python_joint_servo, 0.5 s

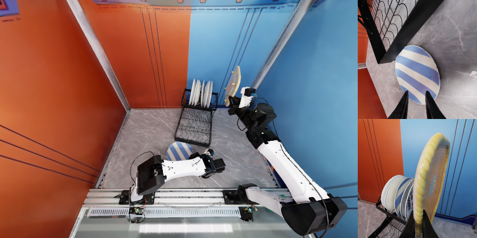R joints 9 70 66 7 -5 -1, 406 -227 426, 97 24 6, 24 -97 2, 10. L joints -76 115 90 -66 -41 -20, 202 -30 108, 64 19 -74, -59 -50 -64, 28. Camera -56 58 795, 65 0 -76, 0 -100 0
right.servo_j([0.151, 1.216, 1.148, 0.125, -0.094, -0.009])
right.gripper.move(0.010)
left.servo_j([-1.319, 2.004, 1.571, -1.148, -0.722, -0.349])
left.gripper.move(0.028)

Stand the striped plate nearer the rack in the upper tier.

right.servo_j([0.149, 1.473, 1.329, 0.205, -0.129, 0.083])
right.gripper.move(0.000)
left.servo_j([-1.416, 2.199, 1.634, -1.393, -0.814, -0.547])
